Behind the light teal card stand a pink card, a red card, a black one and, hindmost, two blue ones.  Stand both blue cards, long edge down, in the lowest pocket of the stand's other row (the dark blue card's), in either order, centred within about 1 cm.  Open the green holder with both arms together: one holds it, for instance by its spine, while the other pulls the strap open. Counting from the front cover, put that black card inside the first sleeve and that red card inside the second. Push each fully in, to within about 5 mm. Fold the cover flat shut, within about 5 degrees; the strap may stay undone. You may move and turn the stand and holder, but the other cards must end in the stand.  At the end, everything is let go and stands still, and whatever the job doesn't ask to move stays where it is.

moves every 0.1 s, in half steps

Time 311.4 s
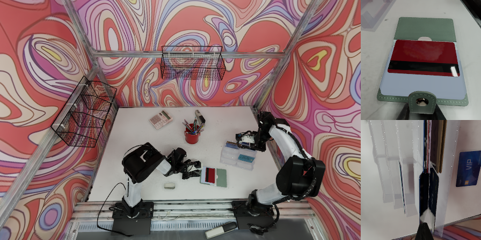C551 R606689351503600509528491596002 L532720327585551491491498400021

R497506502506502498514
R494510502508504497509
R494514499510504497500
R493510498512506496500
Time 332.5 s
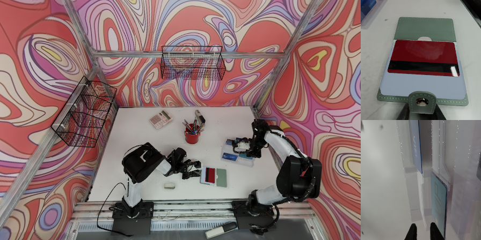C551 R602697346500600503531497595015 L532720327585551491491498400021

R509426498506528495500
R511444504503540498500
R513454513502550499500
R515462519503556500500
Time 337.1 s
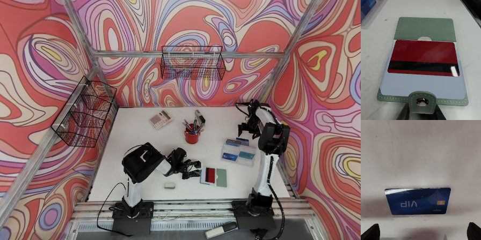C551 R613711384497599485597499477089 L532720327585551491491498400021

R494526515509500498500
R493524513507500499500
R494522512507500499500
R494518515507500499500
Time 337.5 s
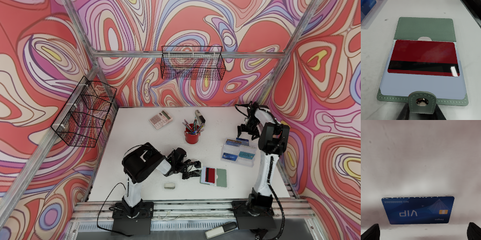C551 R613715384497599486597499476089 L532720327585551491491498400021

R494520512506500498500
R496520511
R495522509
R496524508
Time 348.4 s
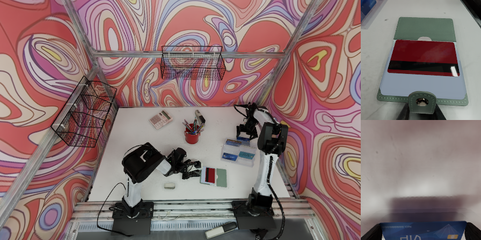C551 R612717386497599488597500476084 L532720327585551491491498400021

R501496502
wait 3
R501476502503500498500
R501450504506502498500
R502428506510504497500
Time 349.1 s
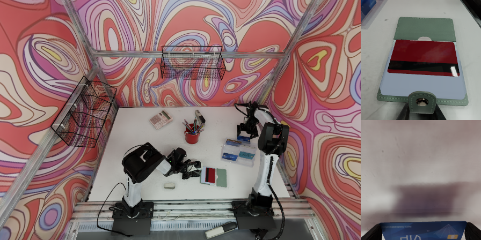C551 R612713387497600491597501476084 L532720327585551491491498400021

R505414506512506496500
R503416498510508497500
R501422494508508497500
R494428482509506495500
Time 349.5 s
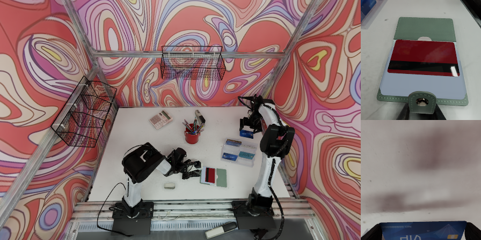C551 R613698388499600500596501473084 L532720327585551491491498400021

R487428477514504495500
R480426468518504494500
R471430462522502493500
R464444460525502490500
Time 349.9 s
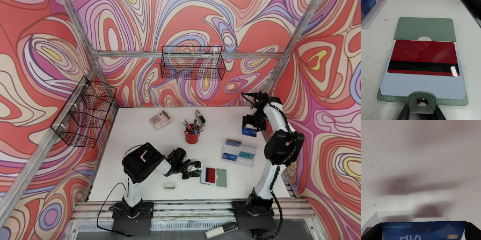C551 R610684381502600510596501472084 L532720327585551491491498400021

R460456465530502489500
R456474466539502488500
R450486468546502487500
R466498489537504489500
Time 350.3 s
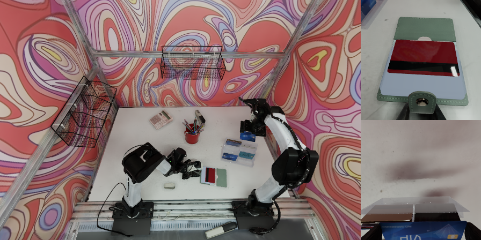C551 R601679369507597524597500474084 L532720327585551491491498400021

R466494499544504488500
R463496501549506488500
R466506496537506489500
R464492495545506490500
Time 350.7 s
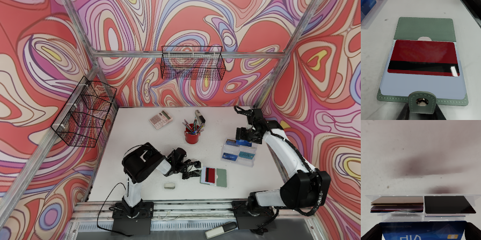C551 R594678362511591541597499475084 L532720327585551491491498400021

R463490498551508488500
R457510480555508485500
R455508482560508486500
R465510491566512487500
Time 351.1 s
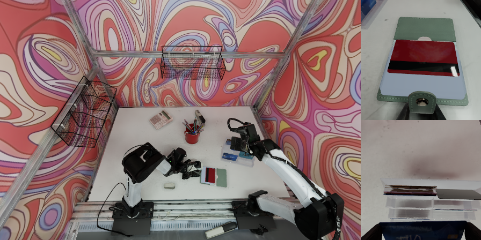C551 R586681353515579560598497479084 L532720327585551491491498400021

R469510496569514487500
R477512503563516489500
R485508509558518493500
R496494521547518499500
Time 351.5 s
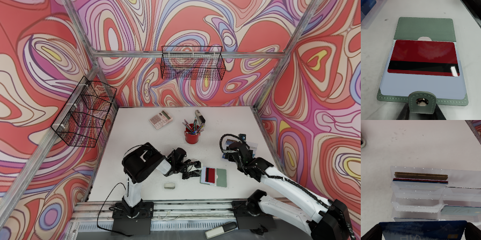C551 R581687348520562576598494479084 L532720327585551491491498400021

R499496521541516501500
R499498521537514502500
R497508515531510501500
R497502515524510502500
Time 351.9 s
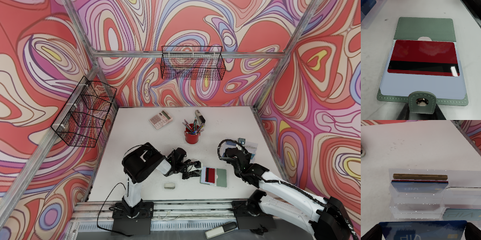C551 R581690348523553582597495476084 L532720327585551491491498400021

R497498515522508503500
R497498515522508503500
R497510510520506500500
R497512510520506500500
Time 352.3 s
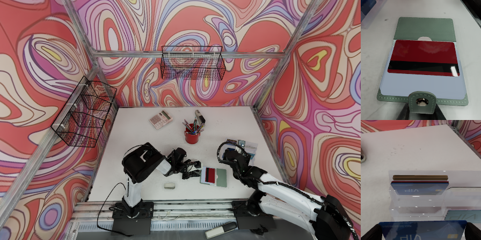C551 R581691349524547585597497474084 L532720327585551491491498400021

R496510511519506498500
R496506511517506499500
R497500510513504500500
R499496508510504500500
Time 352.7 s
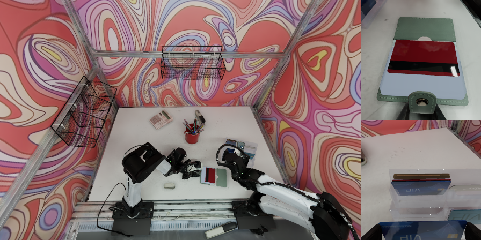C551 R581693349524544587596499474084 L532720327585551491491498400021

R501496507509504498500
R501498507509504498500
R501500507506504498500
R499500506506502498500
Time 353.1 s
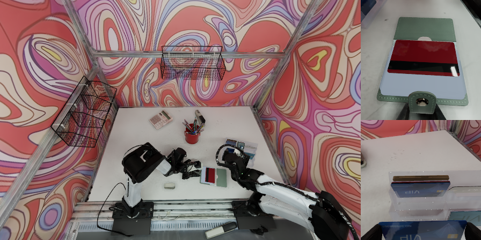C551 R581693349525542587596499473084 L532720327585551491491498400021

R499498506
R498498504
hold
hold
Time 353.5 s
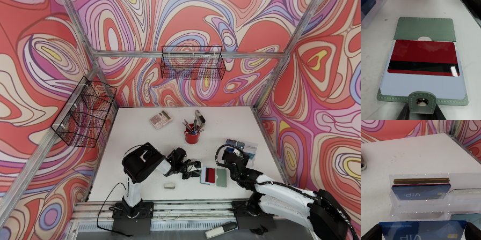C551 R581692350526540588596499472084 L532720327585551491491498400021

hold
hold
hold
R500512497
R500520497
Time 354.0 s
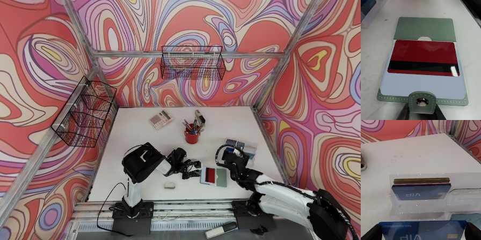C551 R581693350526540588596499472084 L532720327585551491491498400021

R499524498
R497520500
R496512501
R496510501
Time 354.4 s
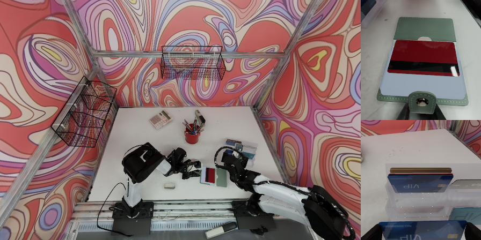C551 R581697349526541587596497473084 L532720327585551491491498400021

R497510502
R497514502
R497508502
hold
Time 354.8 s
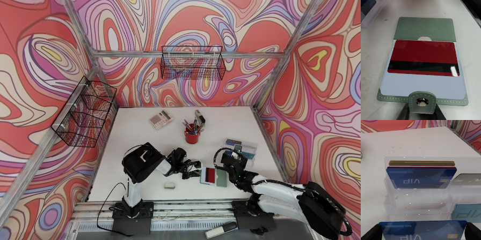C551 R581700349526541587596496473084 L532720327585551491491498400021

R497494502505500504500
R498496501
hold
hold
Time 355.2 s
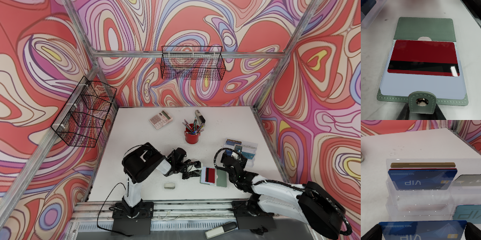C551 R580699349526540588596498473084 L532720327585551491491498400021

hold
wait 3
R498500501
R497502502
R494502502
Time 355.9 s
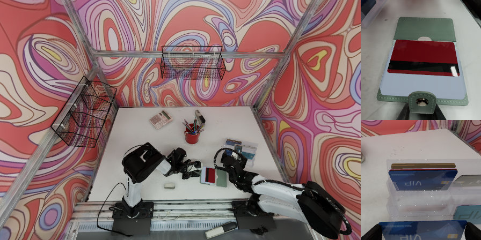C551 R580699349526539588596498473084 L532720327585551491491498400021

R494500502
R497498502
R498502504
R500508503
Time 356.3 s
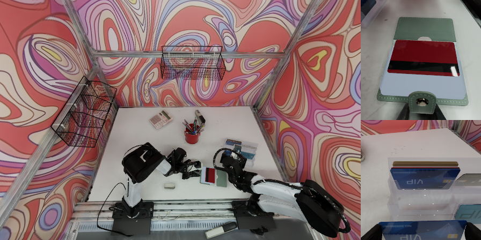C551 R580700349525539588596497473084 L532720327585551491491498400021

R500516503
R500518500
R500518500
R498516501504502505500
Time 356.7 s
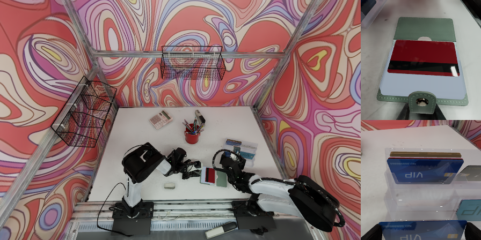C551 R580703349526540588596496473084 L532720327585551491491498400021

R498516501504502505500
R497514500504502505500
R498508501505502506500
R497506502505502506500
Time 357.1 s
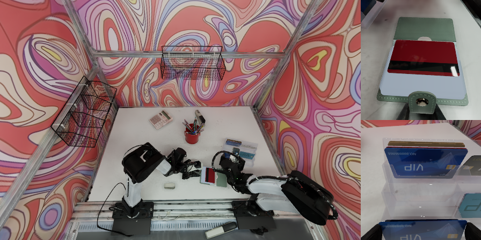C551 R580706349526540588596496473084 L532720327585551491491498400021

R498510501505502506500
R497510500
R499504498
R498498501504502505500
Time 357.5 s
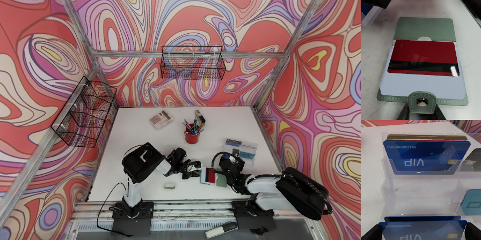C551 R580708349526539588596497473084 L532720327585551491491498400021

R500496503
hold
hold
R500500500501500502506
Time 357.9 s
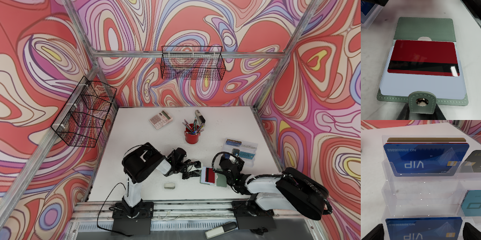C551 R579707349526539589596498473080 L532720327585551491491498400021

hold
hold
hold
hold
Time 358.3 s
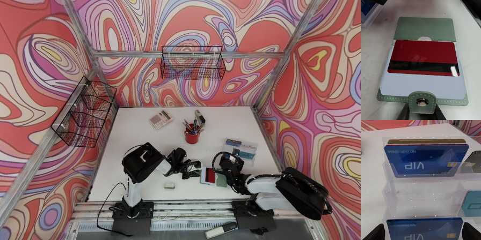C551 R579707349525538589596499473079 L532720327585551491491498400021

R497494487499500498514
R494482472499500498507
R489480466493494498507
R493480468489490496500
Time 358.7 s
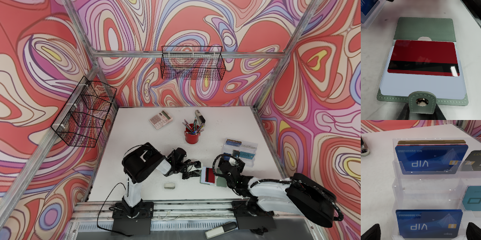C551 R577705346522538590597501476087 L532720327585551491491498400021

R494492472477482490500
R489502473469472486500
R479508473463462485500
R475514474459456483500
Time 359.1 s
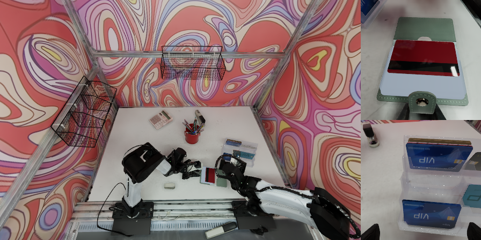C551 R576703342512546588599498487089 L532720327585551491491498400021

R474516472458452482500
R472516474458450482500
R468512472461446485500
R467510470466444489500
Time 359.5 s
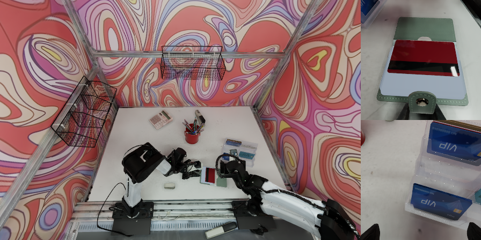C551 R573704339500560580599491507089 L532720327585551491491498400021

R463506468472440494500
R460504468478436497500
R458500469483434501500
R455498469487432503500
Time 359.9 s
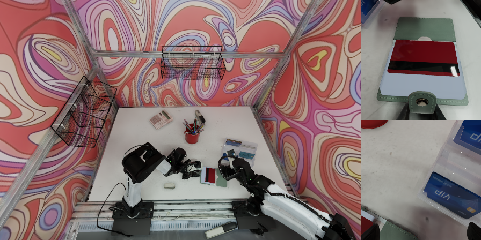C551 R571706336483567572595492530089 L532720327585551491491498400021

R453496468488430504500
R451496467488430504500
R452496464489428506500
R449490464491428507500
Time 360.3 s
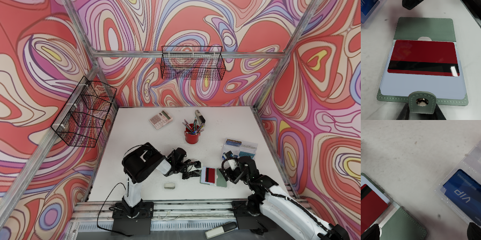C551 R569708333466571561584495553089 L532720327585551491491498400021

R449482466493428511500
R446480466494428512500
R449478466502430519500
R449476466510430525500
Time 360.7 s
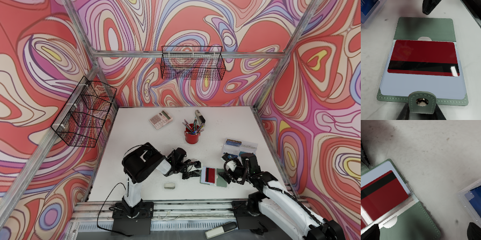C551 R565709330450574545568501574089 L532720327585551491491498400021

R450476465515432529500
R449476464519432531500
R449478464520434532500
R452482464520434535500
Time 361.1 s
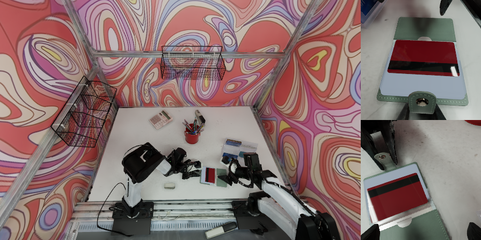C551 R561709327433566533547503588089 L532720327585551491491498400021

R455484464520436535500
R459486466521438537500
R465484474520454532500
R472484481518468526500
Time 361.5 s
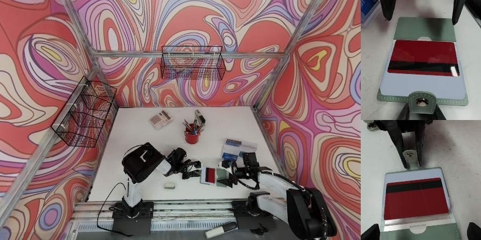C551 R558712323421559519526503597089 L532720327585551491491498400021

R477482487516480521500
R482490486509486518500
R485496484502490516500
R486498485499490516500
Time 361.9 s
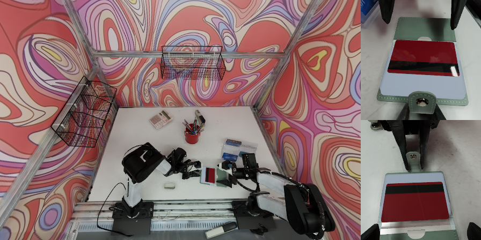C551 R557713323419556519522498598089 L532720327585551491491498400021

R486492485499492516500
R486486485499492516500
R488484484499492516500
R488482484498492514500
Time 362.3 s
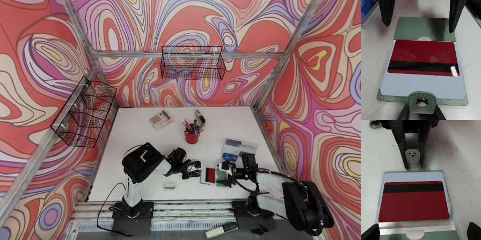C551 R557714324419556520522497598089 L532720327585551491491498400021

R486482483497492515500
R486482483497492515500
R489484483497492512500
R491488485497494510500
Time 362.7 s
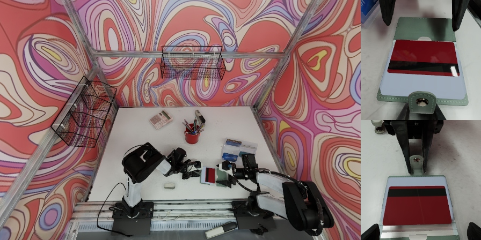C551 R556713323417552518520498598089 L532720327585551491491498400021

R494492489496496508500
R497496492
R499498496
hold
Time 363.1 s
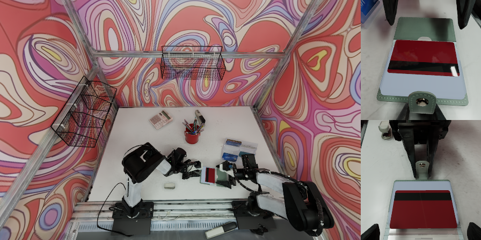C551 R555712322415550516518499598089 L532720327585551491491498400021

hold
hold
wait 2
R495512504
R491518505
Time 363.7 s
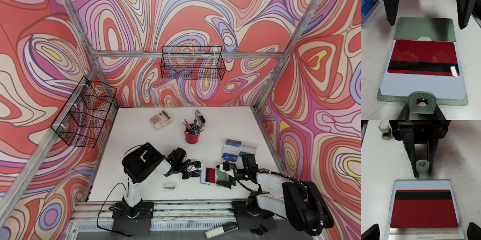C551 R555713321415550516518500598089 L532720327585551491491498400021

R489520506
R487516510
R488514514505502496500
R489516516505502496500
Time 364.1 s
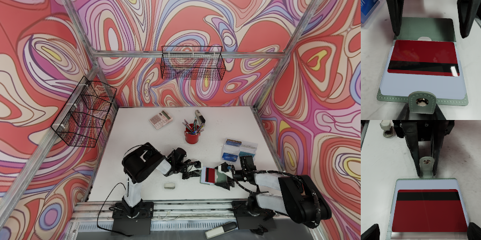C551 R553715320414549514517502599089 L532720327585551491491498400021

R492518516505504496500
R494520518505504496500
R495514516506504495500
R496508518506504495500
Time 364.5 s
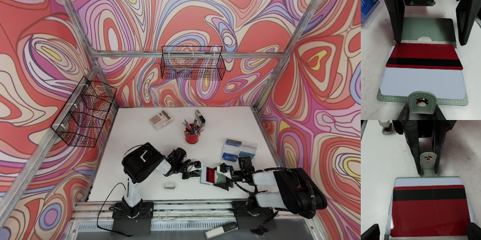C551 R552717320414549514517502599089 L532720327585551491491498400021

R499504518506504495500
R501504514504504495495
R501506512502504496495
R500506510501504494490
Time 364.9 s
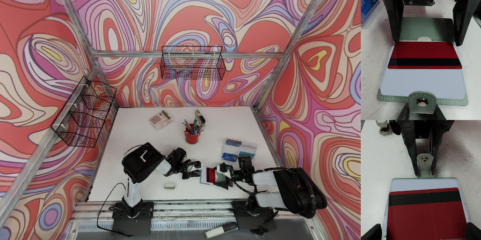C551 R552717321414549515518501598085 L532720327585551491491498400021

R499506508502502496493
R501504507
R501502504
hold
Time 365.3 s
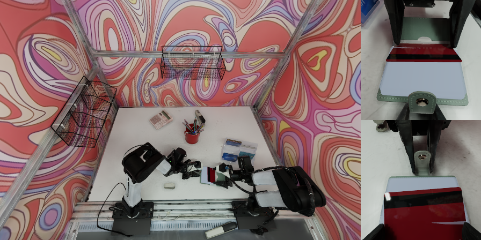C551 R552718322415550516518500598078 L532720327585551491491498400021

hold
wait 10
R500494500
R500490500
R500486500
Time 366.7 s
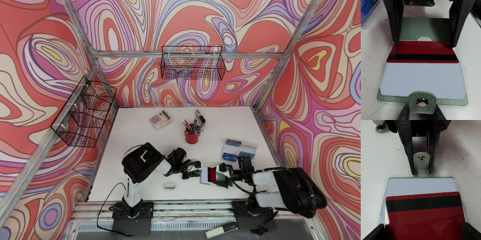C551 R552717322415550517518499598078 L532720327585551491491498400021

R500486500
R500486500
R500488500
R500492500496500498512
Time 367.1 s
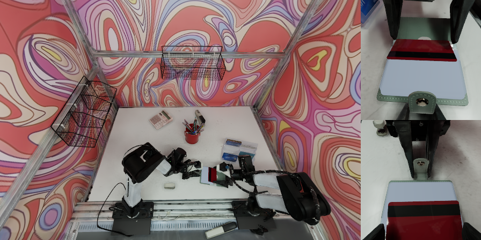C551 R552715323415550517518498598081 L532720327585551491491498400021

R502496499496500498512
R502498499497500500507
hold
hold
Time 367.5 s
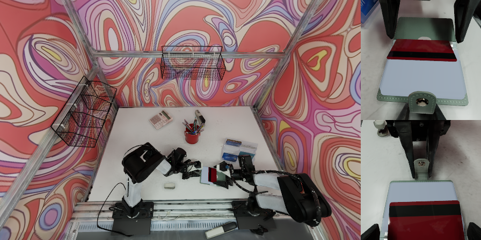C551 R552715322415550516518499598089 L532720327585551491491498400021

hold
hold
hold
hold
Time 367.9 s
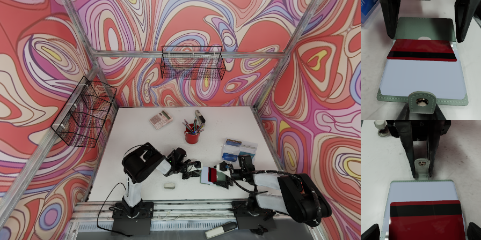C551 R552715322415551516518500598089 L532720327585551491491498400021

hold
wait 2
R501500502
R506502501501500504500
R508504501499498506500
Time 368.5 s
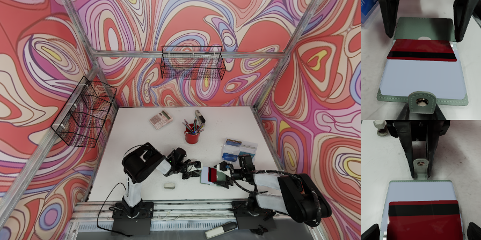C551 R552715323415550516518499598089 L532720327585551491491498400021

R509504498499498508500
R506504495497494510500
R505502494499494511500
R505502494497494512500
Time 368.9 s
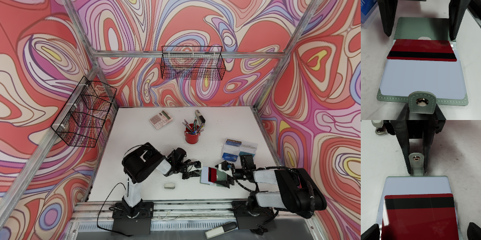C551 R554716324414548517519499598089 L532720327585551491491498400021

R504500492497494512500
R500498490497494510500
R499498488497494510500
R497498487496496508500
